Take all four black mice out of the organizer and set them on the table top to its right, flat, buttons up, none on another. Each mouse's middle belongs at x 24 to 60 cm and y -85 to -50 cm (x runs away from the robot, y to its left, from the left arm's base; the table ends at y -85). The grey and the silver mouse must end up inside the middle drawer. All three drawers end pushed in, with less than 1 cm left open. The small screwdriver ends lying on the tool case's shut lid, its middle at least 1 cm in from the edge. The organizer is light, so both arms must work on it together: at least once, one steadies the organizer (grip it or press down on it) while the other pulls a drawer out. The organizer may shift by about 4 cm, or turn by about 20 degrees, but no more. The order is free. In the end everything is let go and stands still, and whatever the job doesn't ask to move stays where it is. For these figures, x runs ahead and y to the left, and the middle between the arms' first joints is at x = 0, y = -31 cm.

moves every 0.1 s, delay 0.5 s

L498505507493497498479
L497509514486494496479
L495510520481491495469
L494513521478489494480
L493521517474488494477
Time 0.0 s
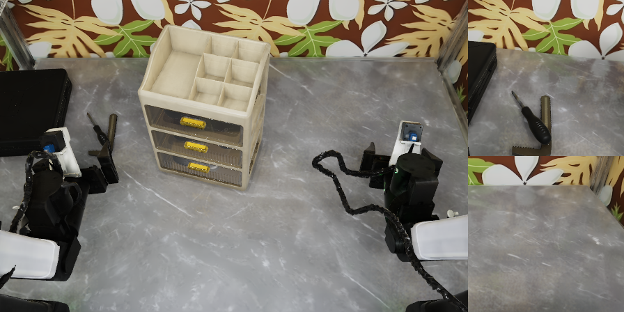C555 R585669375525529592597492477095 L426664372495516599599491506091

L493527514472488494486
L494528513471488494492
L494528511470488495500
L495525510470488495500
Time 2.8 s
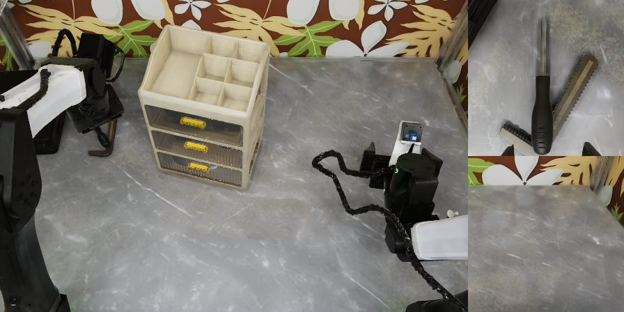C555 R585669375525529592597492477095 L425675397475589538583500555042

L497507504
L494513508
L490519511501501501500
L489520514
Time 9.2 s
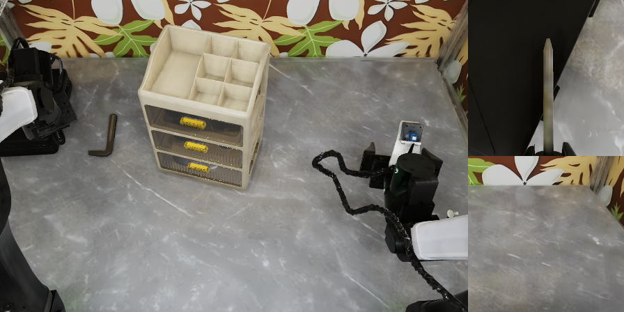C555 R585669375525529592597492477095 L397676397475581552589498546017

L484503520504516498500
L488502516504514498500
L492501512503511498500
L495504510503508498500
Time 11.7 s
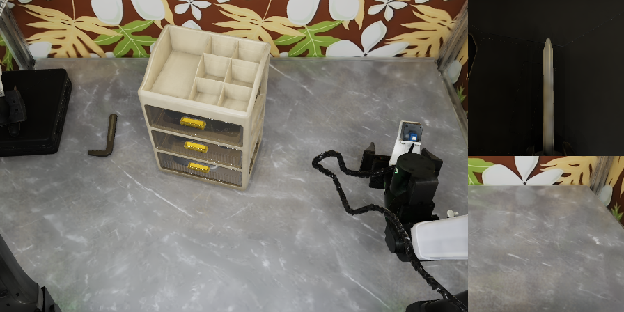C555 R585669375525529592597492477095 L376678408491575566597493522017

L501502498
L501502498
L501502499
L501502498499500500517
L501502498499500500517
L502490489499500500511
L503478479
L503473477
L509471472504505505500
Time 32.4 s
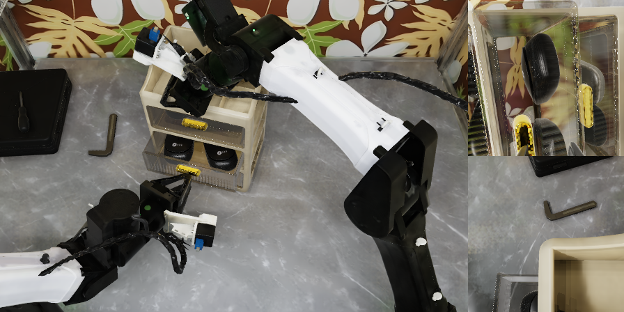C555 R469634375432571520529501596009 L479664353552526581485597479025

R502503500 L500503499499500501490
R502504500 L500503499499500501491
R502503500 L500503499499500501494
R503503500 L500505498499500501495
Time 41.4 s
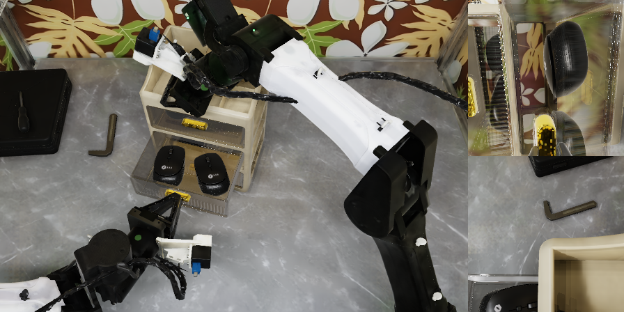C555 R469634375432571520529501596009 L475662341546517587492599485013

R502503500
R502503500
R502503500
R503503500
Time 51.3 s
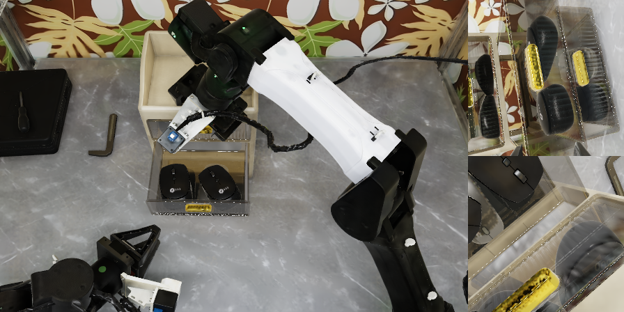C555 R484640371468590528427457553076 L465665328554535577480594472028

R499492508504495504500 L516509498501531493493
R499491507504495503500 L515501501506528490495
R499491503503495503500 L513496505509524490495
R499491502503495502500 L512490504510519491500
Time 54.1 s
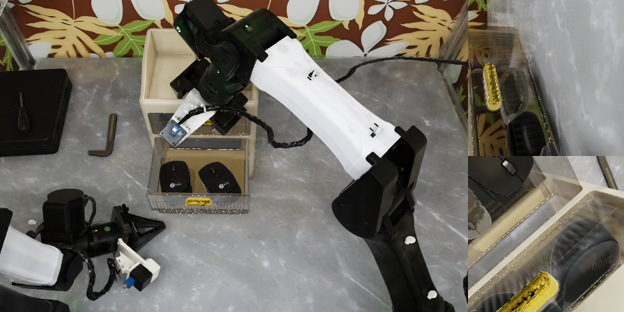C555 R483641374466589530428454552076 L466686339583539540469592475000

R499491501503495502500 L500501520503498501500
R499491501503495502500 L500500529505498501500
R499491501503495502500 L500496534508497501500
R499491501503495502500 L500495537509496501500
R499491501503495502500 L500496538509495501500
R499491501503495502500 L499496541510494501500
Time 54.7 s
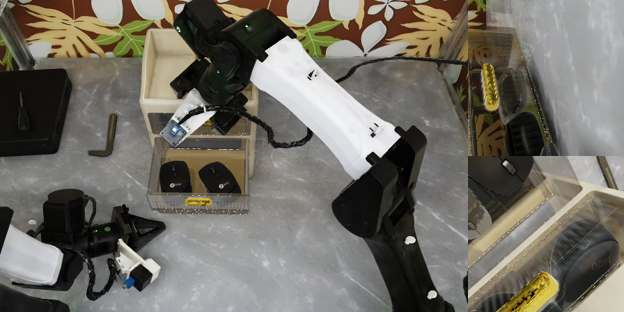C555 R483641374466589530428454552076 L466688340583540539469591473000

R499491501503495502500 L499495543510494502500
R499491501503495502500 L499495542510493502500
R499491501503495502500 L500495540510493502500
R499490501503495502500 L500497534508494502500
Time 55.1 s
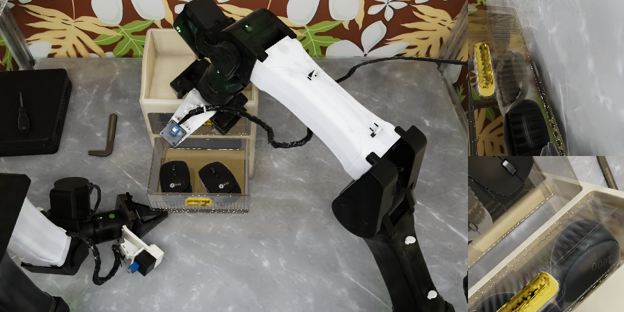C555 R483641374466589530428454552076 L466688351582538543469592477000

R499491501503495502500 L500497530507494502500
R499491501503495502500 L500496524506495501500
R499491501503495502500 L500497520505496501500
R499491501503495502500 L500498515504497501500
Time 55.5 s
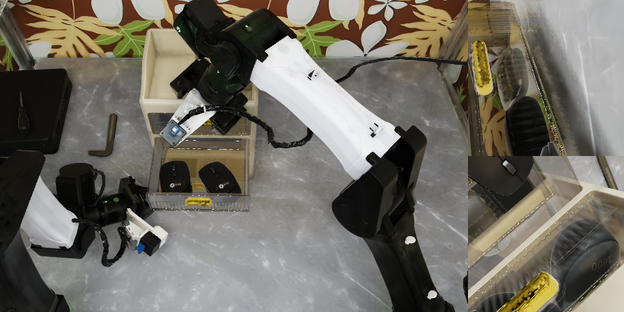C555 R483641374466589530428454552076 L466688360580535548469594482000

R499490501503495502500 L500498512503497501500
R501489500503495502500 L500498509503497501500
R502487500503495502500 L500499508502497501500
R504484499503495502500 L500499496500498500500
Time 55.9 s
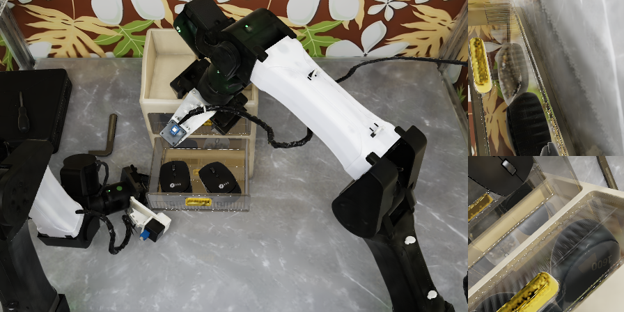C555 R483641374466589530428454552076 L466688367579534551469594486000

R505480497503495502500 L500499485499499500500
R506477496503495502500 L500499470496501499500
R506475496503495503500 L501496459494503499500
R504472497504495505500 L501494456493504498500
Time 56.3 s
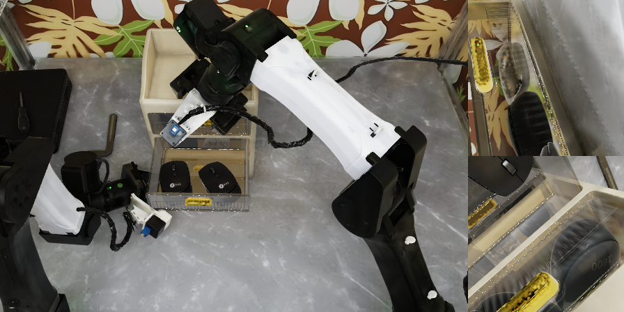C555 R483641374466589530428454552076 L466687368578534552469594487000

R501470498506495506500 L502496452492505498500
R499467498507495508500 L502501449490506498500
R499464498507495508500 L502503447489507499500
R501461496508495509500 L502501451489504502500
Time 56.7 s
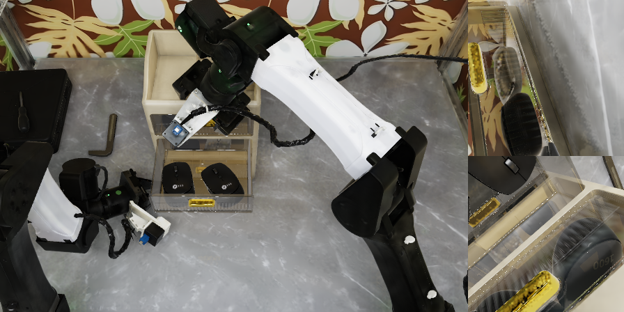C555 R486640373468591529427458553076 L465688361578535551469593483000

R502457495508495509500 L503500453489501505500
R501455496509495510500 L503502459488499507500
R500453497509495511500 L501510463485497509500
R499454498510495512500 L500508469484489508500
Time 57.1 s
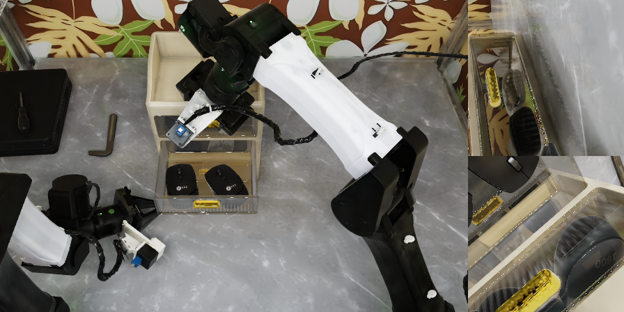C555 R487640373470591528426459554076 L466685347581537546469593479000

R498454499510495512500 L502501471486483507500
R497454500511495512500 L501493475491478504507
R495454502511495512500 L494495482492473502507
R494454503511495513500 L486509495489475503506
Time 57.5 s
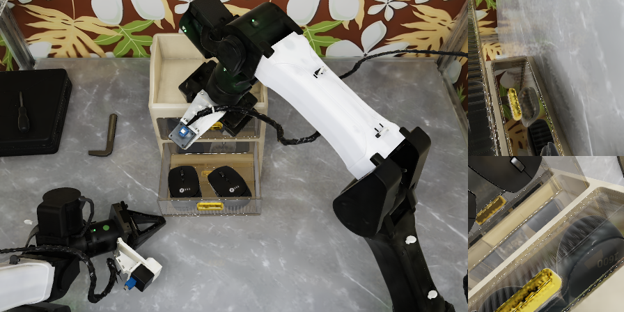C555 R488640371471592526425461554076 L467678337581538545466592482000

R494454503511495513500 L481503503493474502513
R493455504511495513500 L481494507498474500513
R492457505511496513500 L488480502504479497507
R488463507511497512500 L489482505504483497500
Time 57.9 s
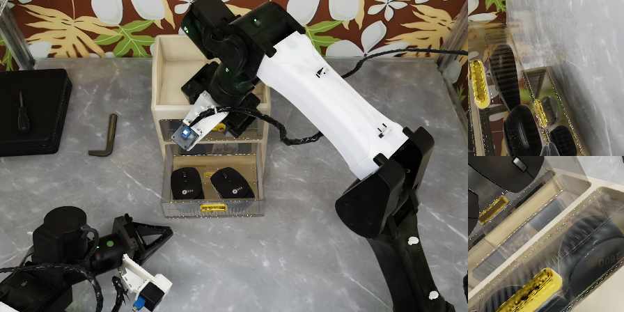C555 R490640371472593526425462554076 L473669326578536551468593482003

R485476508509497510500 L485484509504482497500
R484490509506498508500 L486484509504484496500
R486499510504499505500 L490480504505488495500
R489501508503500503500 L491478504505489494500
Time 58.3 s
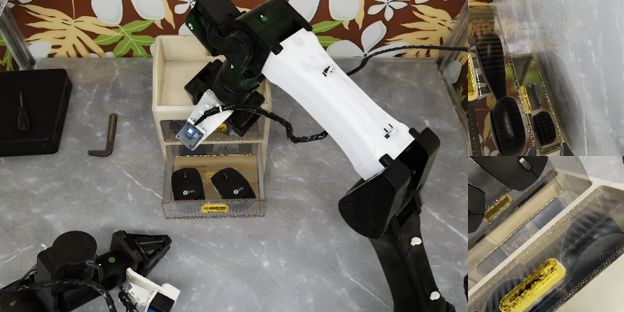C555 R492635369471592526425461553076 L472670323570539560470592474016

R492499506502500502500 L491479505505489494500
R495501504 L492479504505489494500
R496502502 L493479503505490494500
R497506502 L493480504505491494500
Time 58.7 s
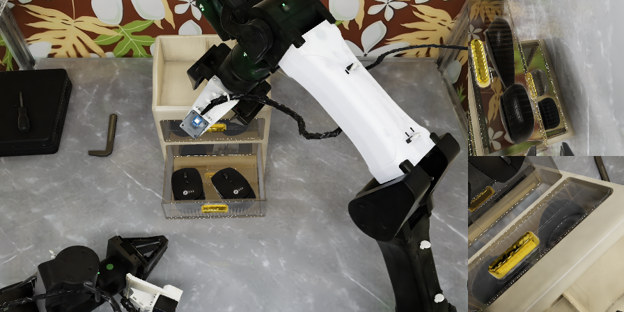C555 R490629370463588531427452548076 L470667323563537568474593473016

R497506502 L493483506504492495500
R498506502 L493486506503493495500
R499505502 L495487505502495495500
R500503502 L496487504502496495500
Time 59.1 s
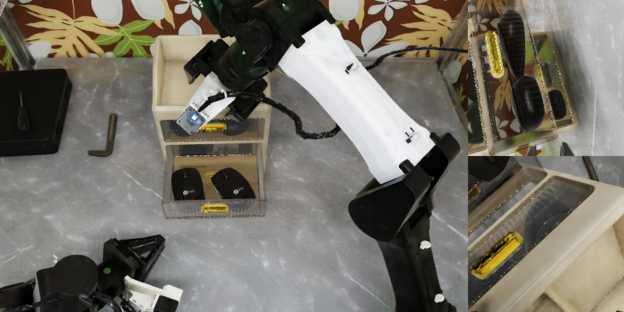C555 R490627371461586533428449547076 L469665322561535571476594475016

R500502502 L498487503502496495500
R500502502 L499489502502497496500
R501501502 L499492502501498497500
R501500502 L500495502
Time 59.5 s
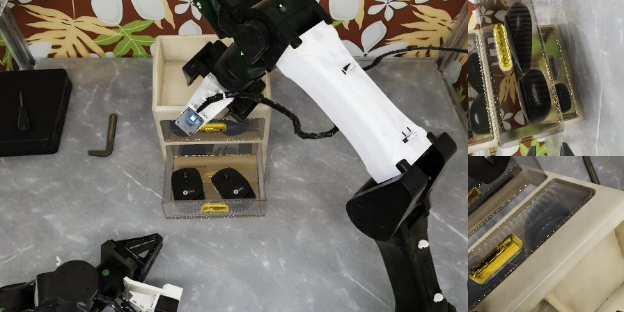C555 R489628371461587532427450547076 L468664323558533574478594476016

R501499502 L501496501
R501499502 L501497500
hold
hold
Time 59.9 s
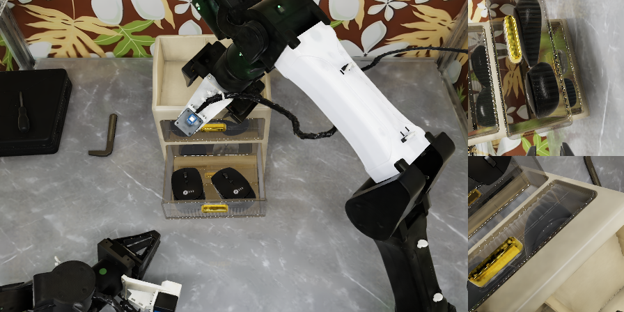C555 R489629371462587532427450548076 L468662323557531576481595476016

hold
hold
hold
R502495495
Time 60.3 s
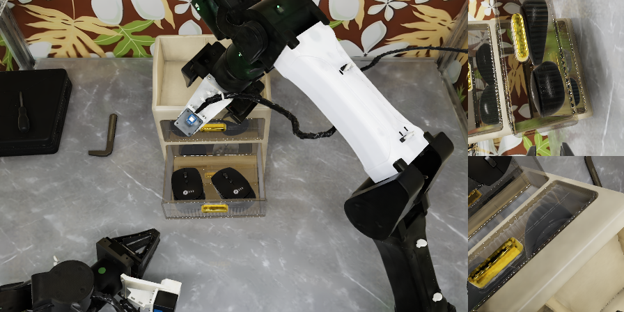C555 R489629371462587531427451548076 L468661323557529577482596477016

R503491489
R509488476501501500495
R516484463500501501495
R516481465
R522480467499499503490
R527492470495498500495
R535508465490496495490
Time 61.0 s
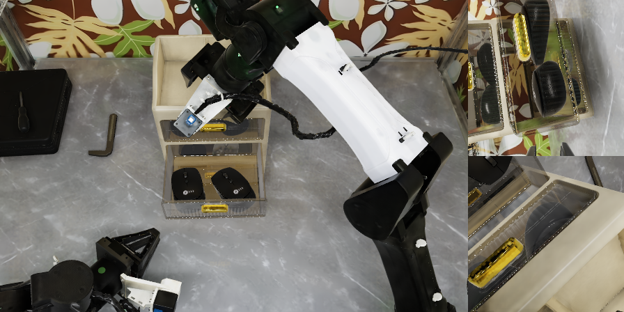C555 R489630371464587532426452547074 L468661323557529577483596477016

R526506471491496496490
R530509471490495497490
R533512470489494497490
R539518467487493495490
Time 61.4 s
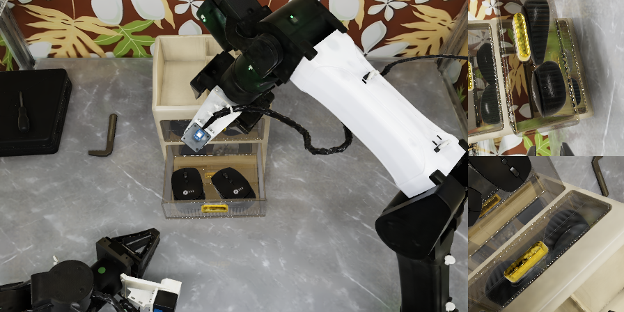C555 R494627362464588532426452547063 L468661323557529577483596477016

R528508472491494498490
R526511471490493498490
R528517470489493497490
R533523469487493496490
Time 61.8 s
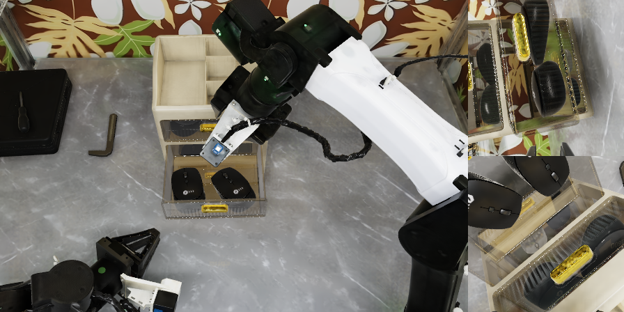C555 R504634357471593524422462550047 L468661323557529577483596477016

R525514474490494498490
R521516476490494499490
R520521474489493498490
R523530472487492497490
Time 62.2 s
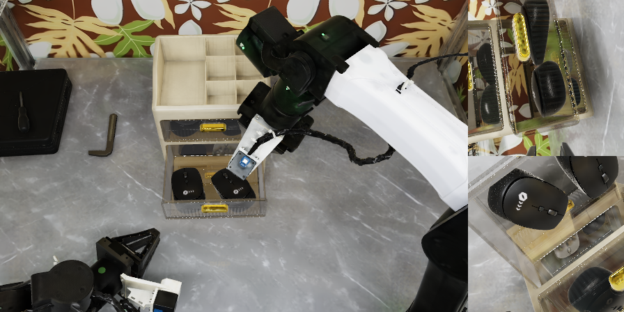C555 R511639353474595517418469549034 L468661323557529577483596477016

R514533475489494498490
R503533480492496501492
R492523483495497503494
R486513485497497504495
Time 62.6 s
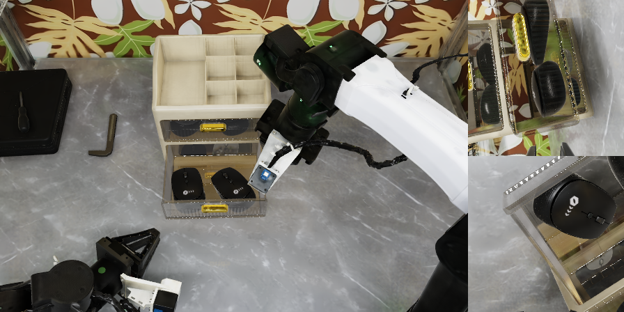C555 R519649349480598508415479548017 L468661323557529577483596477016

R483503485497498504500
R485501484496499503500
R487502481494500501500
R487502479493501501500
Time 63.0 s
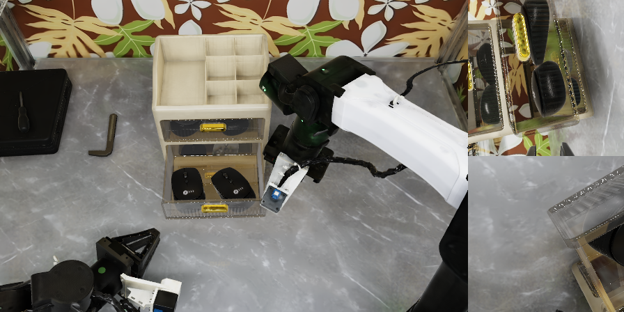C555 R521660348484599502413484547002 L468661323557529577483596477016

R485500478493501501500
R483498479494501501500
R479498479494501501500
R478498479494501501500
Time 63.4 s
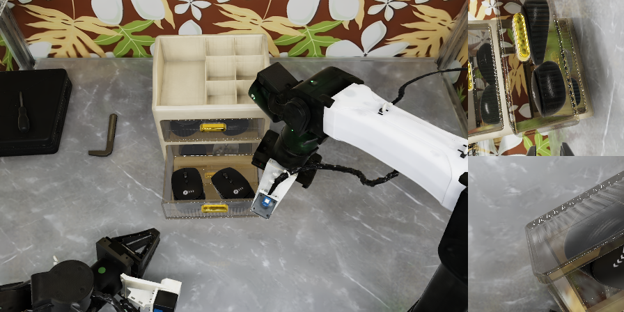C555 R516661347481598505412481544000 L468661323557529577483596477016

R478498481494501502500
R479498482495501502500
R480497483495501502500
R480497484495501502500
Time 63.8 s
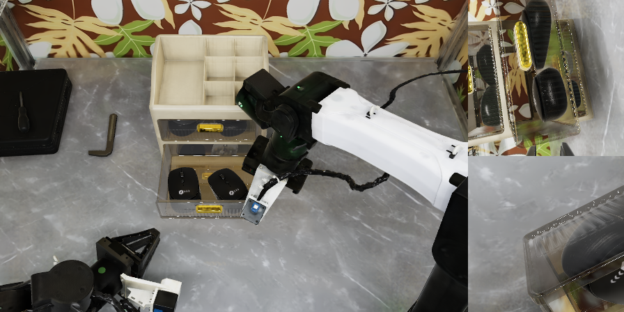C555 R512661345482598503412483545000 L468661323557529577483596477016

R481497485495501502500
R483497486496501502500
R485497487496501502500
R486497487496501502500
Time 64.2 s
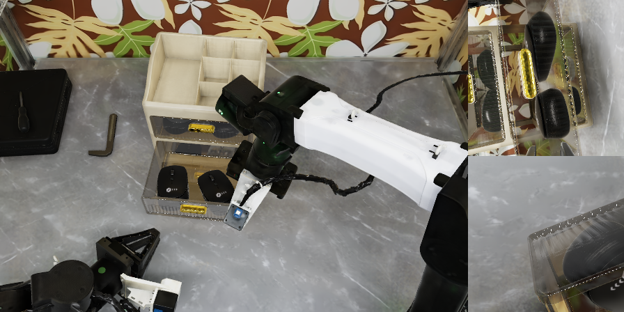C555 R506662342483598503412483545000 L468661323557529577483596477016

R489497489496501502500
R493497489496501502500
R499495489496501502500
R502493488496500502500
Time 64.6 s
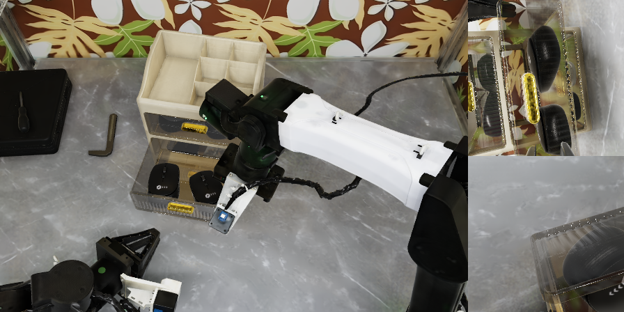C555 R501662341482598502412483545000 L468661323557529577483596477016

R505475487496500501500
R508457486496500501500
R496448496501496502540
R488454502505493501540
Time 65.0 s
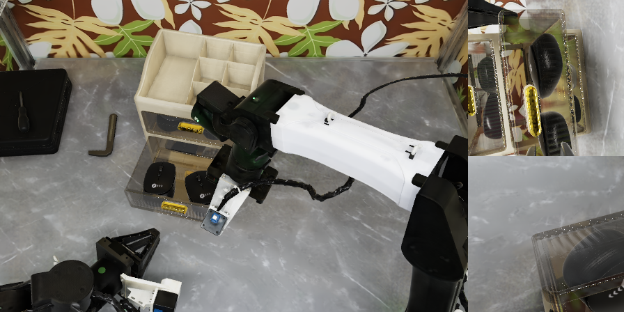C555 R499662341482598502412483545000 L468661323557529577482596477016

R483474505505491497540
R484492504504490494536
R487499503503491493527
R497500498501493494510
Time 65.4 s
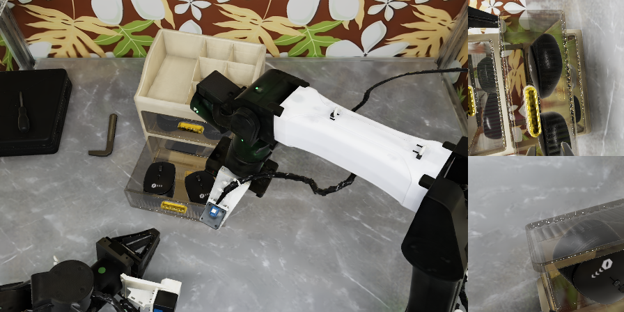C555 R496651343477597507414476545016 L468661323557529577482596477016

R498497497501494495500
R499497496500495496500
R496497497500495497500
R497501495499495496500
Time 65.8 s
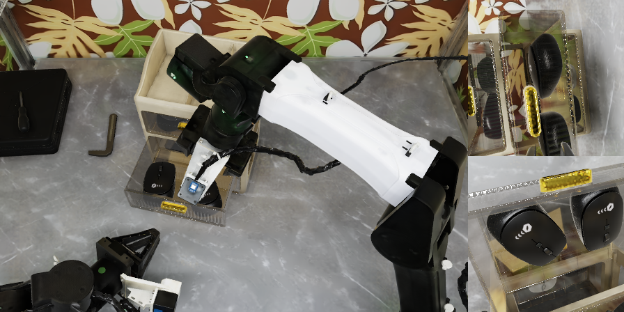C555 R486643350474595516411470534074 L468661323557529577482596477016

R499501493499496496500
R501501492499496496500
R501501492498496496500
R500500493498496497500
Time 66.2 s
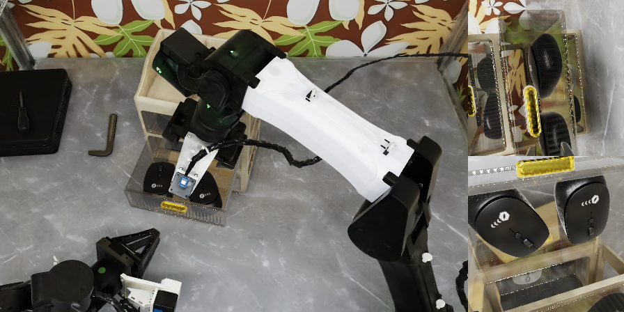C555 R482642354474594520410469530074 L468661323557529577482596477016

R500501493498496497500
R503502490497497496500
R505502488497497496500
R506502488497497496500
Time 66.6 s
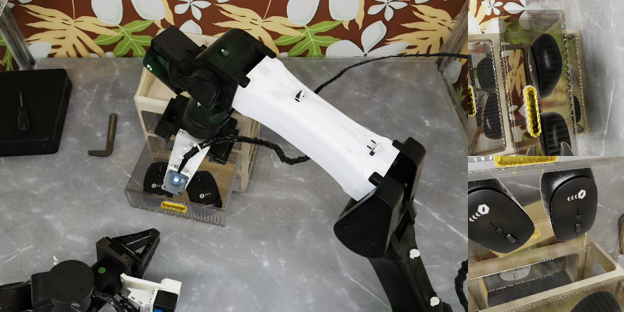C555 R480642355474594522409469528074 L468661323557529577482596477016

R507502487496498496500
R507502487496498496500
R507502487496498497500
R506502489496498497500
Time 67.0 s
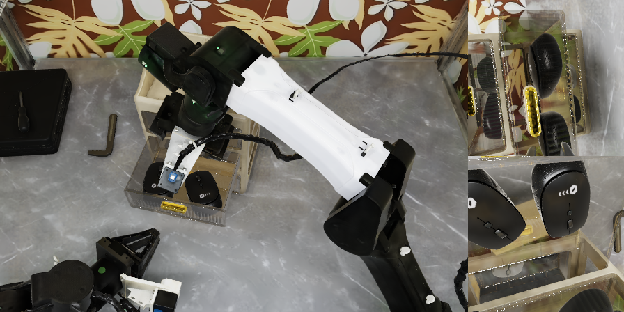C555 R478641356473594523409468526074 L468661323557529577482596477016

R505502492497499498500
R503500494
R501498496
R500498497
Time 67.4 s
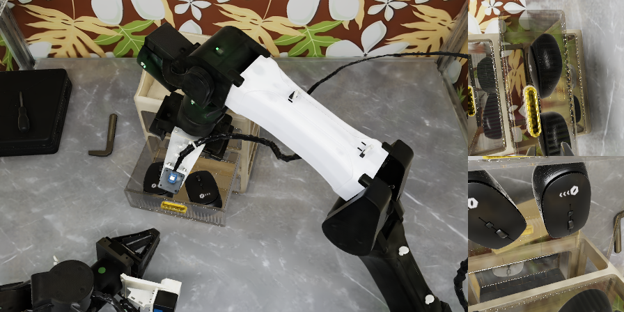C555 R479641355475594522408470526074 L468661323557529577482596477016

R500498498
R499497499
R499497500
R499495500
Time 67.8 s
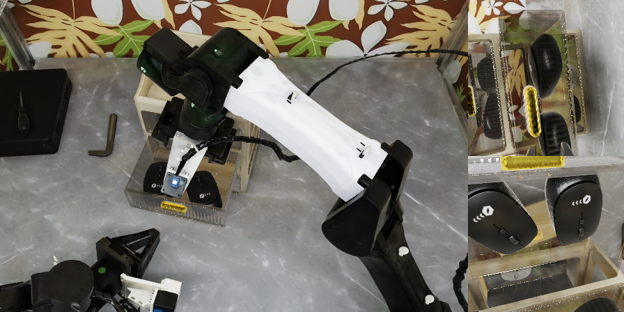C555 R480642354477595520407472525074 L468661323557529577482596477016

R499496500
R500496501
R500496501
R500496500
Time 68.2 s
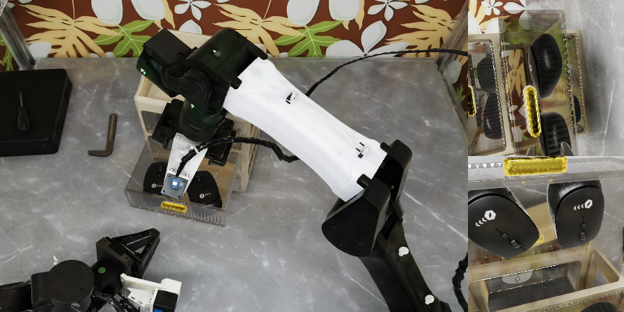C555 R480643353477595519407473525074 L468661323557529577482596477016

R500501500504497497500
R501505499508494494500
R502510499511492490500
R503514501514491487500
R502513505515491487500
R503514508516491487500
R505517509510494486500
R506520509504497485500
R507530510502499488500
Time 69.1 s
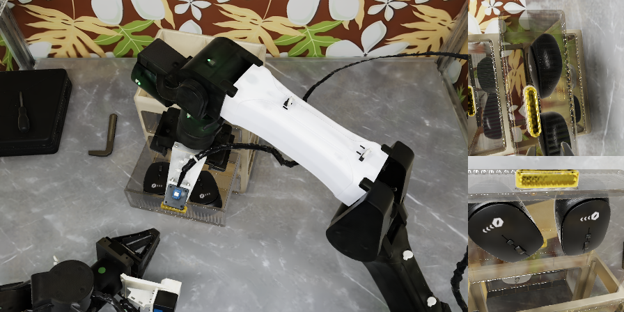C555 R480645350482596523404478517074 L468661323557529577482596477016

R508548508500500489500
R511556505497500485500
R506543507497500486500
R501526511498500489500
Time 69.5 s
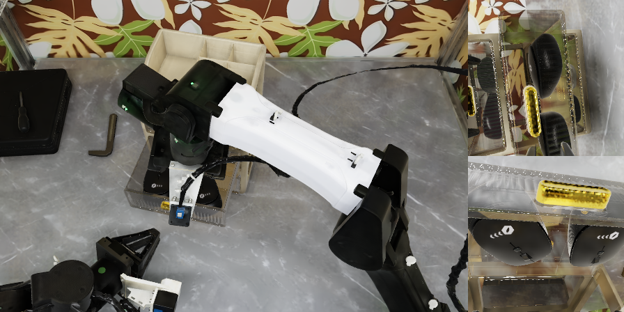C555 R480647350488595530401485507074 L468661323557529577482596477016

R505530508496500486500
R511530505495500485500
R514527503496500486500
R514521503497500489500
